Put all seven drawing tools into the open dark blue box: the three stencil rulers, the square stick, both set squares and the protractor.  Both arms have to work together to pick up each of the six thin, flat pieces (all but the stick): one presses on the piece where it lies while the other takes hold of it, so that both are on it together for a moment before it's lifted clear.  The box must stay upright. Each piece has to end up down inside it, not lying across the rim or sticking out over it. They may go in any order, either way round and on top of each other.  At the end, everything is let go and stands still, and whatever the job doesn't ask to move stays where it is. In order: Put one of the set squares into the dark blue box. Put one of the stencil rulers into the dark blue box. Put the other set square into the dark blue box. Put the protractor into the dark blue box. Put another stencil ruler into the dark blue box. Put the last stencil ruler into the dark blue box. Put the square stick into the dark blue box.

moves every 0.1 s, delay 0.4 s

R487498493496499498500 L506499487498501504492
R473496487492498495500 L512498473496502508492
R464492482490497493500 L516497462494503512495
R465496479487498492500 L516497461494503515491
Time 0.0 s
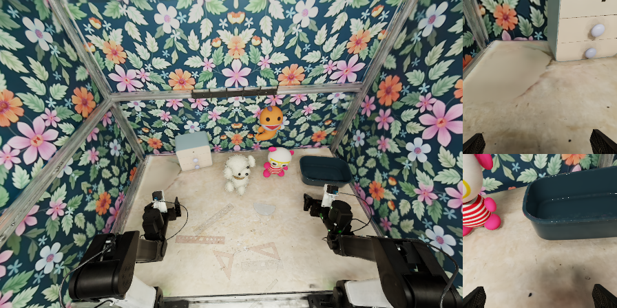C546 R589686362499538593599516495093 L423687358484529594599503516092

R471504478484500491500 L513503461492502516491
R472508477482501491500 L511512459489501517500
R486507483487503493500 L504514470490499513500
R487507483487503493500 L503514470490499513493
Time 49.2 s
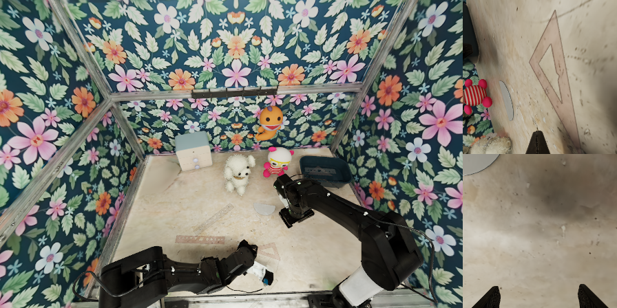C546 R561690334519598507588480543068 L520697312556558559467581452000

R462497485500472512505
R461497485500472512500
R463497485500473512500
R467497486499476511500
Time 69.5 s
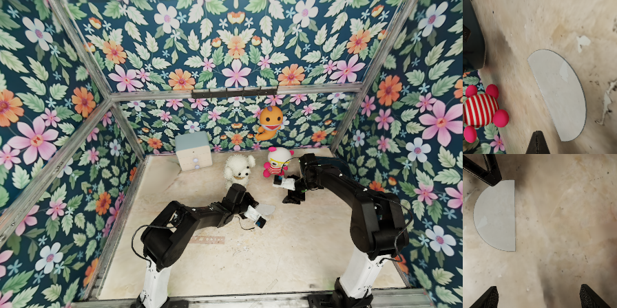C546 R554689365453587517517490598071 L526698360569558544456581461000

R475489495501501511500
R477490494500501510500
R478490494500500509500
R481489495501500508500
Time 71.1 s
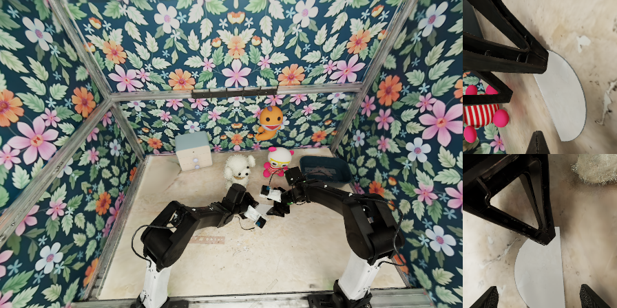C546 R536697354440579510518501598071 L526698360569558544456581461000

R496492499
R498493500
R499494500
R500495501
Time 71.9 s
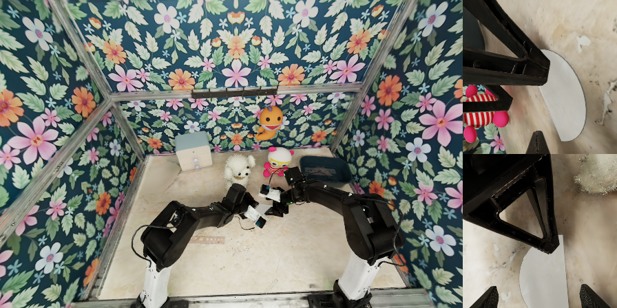C546 R534695354437577509517503598071 L526698360569558544456581461000

hold
R502508502 L500507500
R504515505 L501514500
R503515504 L501514500
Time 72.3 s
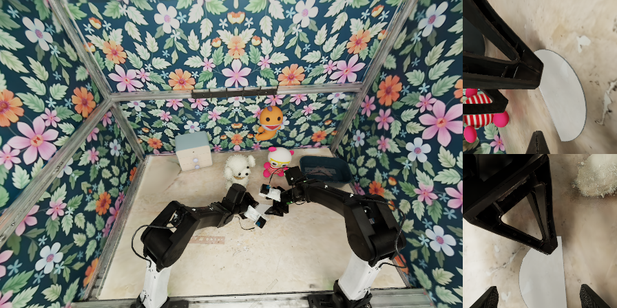C546 R534694354436577510517502598071 L526698360569558544456581461000

R502521503500499499500 L500520500
R503526501 L499527499
R503529500 L499531498
R503528499 L498530497
R503525500 L497527497
R503523501 L497525496
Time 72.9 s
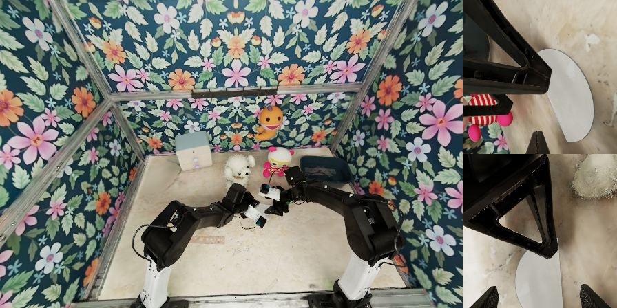C546 R534695355436576511517500599071 L527697360569556545458582462000

R503520501 L497524496
R502520499 L496523495
R501521497 L496522495498501502500
R502520496 L496521495498501502500
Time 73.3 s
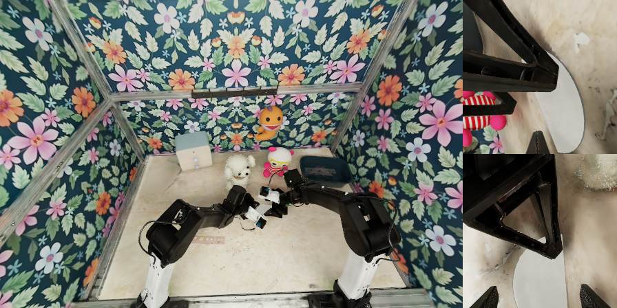C546 R534699355436576510517501599071 L527701361569556545458582462000

R502518497 L496521495498501502500
R502516498 L496521494497501503500
R501515498 L496518495497501502500
R502515498 L498510497
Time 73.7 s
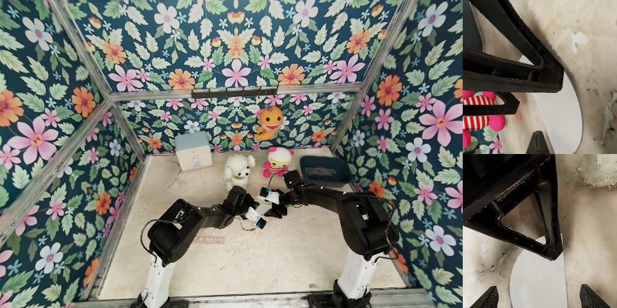C546 R534701355436576511517500599071 L527702361570556545458583463000

R502516498497499499500 L497510497
R502514497 L497509496498500502500
R501508498 L496509496498500502500
R502504498 L496509496497500502500
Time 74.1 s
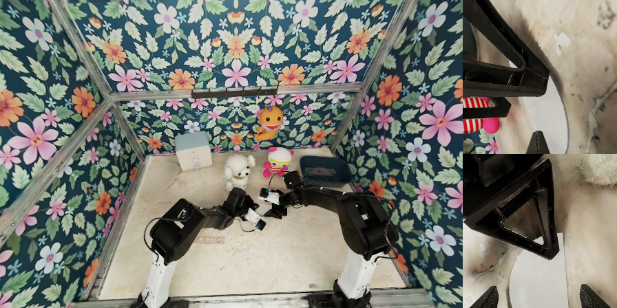C546 R534702355436576511517500599071 L527705361570556545458583463000

R502504498 L496509497497500503500
R502504498 L497509496497500503500
R502504498 L497508496497500503500
R502503498 L497508496497500502500
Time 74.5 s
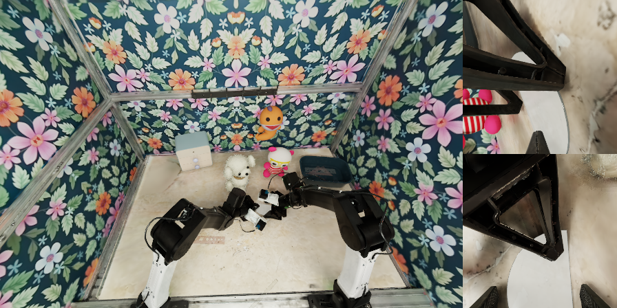C546 R534705355436576510516501599071 L527705361570555545458583464000

R502503498 L497508497497499502500
R502503498 L497507497497500502500
R502503498 L497507497497500502500
R501503498 L497507497497500502500
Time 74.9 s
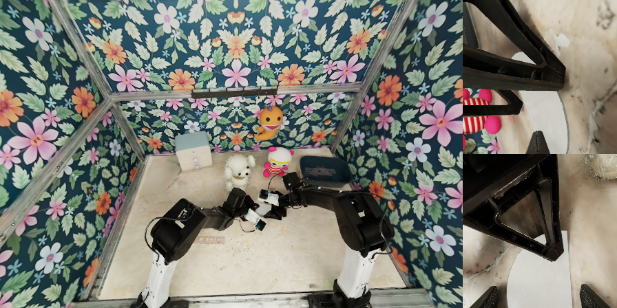C546 R534705355436576510515500599071 L527705361570555545458583464000

R501503499 L498506497498500502500
R501503499500501498500 L498506497498500502500
R501503499 L498506497498500502500
R501503499500501498460 L497506498498499502500
R502503499500501498460 L497506498498499502500
R502503498500501498460 L497506497498500502500
R502504499500501498460 L497506497498500502500
R502504499500501498460 L497506497498500502500
R502504499 L497506498498500502500
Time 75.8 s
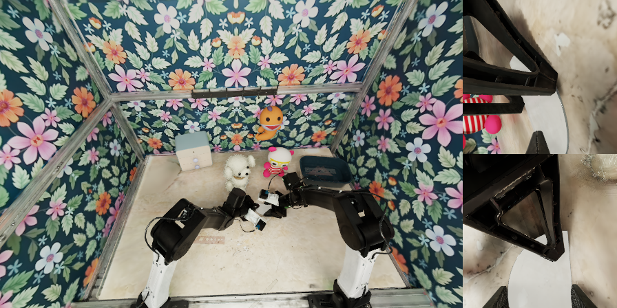C546 R534704355435576509515501599055 L527705361570555545458583464000

R502504498 L497506497498500502500
R502504499 L498506497498500502500
R502504499 L498506497498500502500
R503504499 L497506497498500502500
R502504499 L497506498498500502500
R502504499 L497506498498500502500
R502504499 L498506497
R502504499 L498491498499500501500
R502504499 L497476498500500500500
R502503499 L497462499502500498500
R504486500501503498490 L495454498503500497500
R505469501502504498490 L496446500507500495500
R512454499500509496490 L496434505508498491514
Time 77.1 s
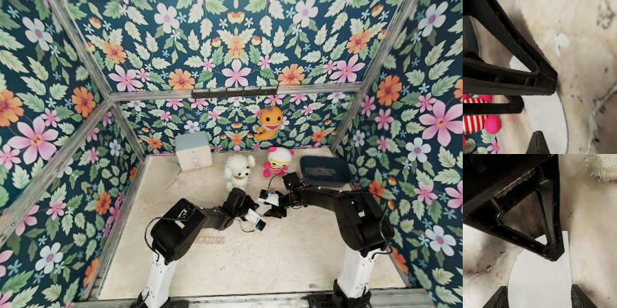C546 R534705355435576509515500599055 L527705360570555545458583464000

R518439499498513495490 L495423511509496488506
R513445504501511497490 L501425516511496487505
R517448506501515497490 L499432519506492487500
R522455502499518496490 L497442518501489487500
